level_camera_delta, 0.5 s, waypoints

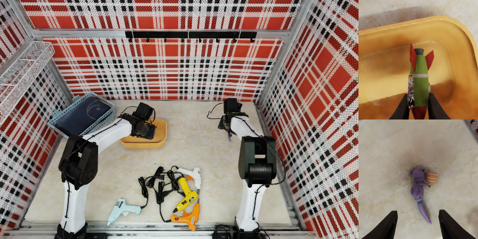R 271 816 620, 24 85 47, 89 0 -45, 56. L -149 824 584, 14 90 42, 97 -5 -23, 22. Camera 894, 0 77 64, 100 -1 0

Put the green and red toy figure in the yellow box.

R500500500501500501501 L495523503498500502478
